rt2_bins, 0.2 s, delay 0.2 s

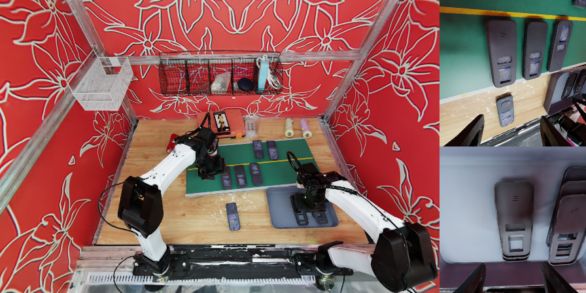R 188 -261 65, 1 -3 -100, 3 -100 3, 64. L 309 78 137, 0 -45 -89, 7 -89 45, 61. Camera -99 63 864, 61 2 -79, 0 -100 -2

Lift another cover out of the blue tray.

0 128 126 126 128 129 127 83 128 128 128 128 128 128 86
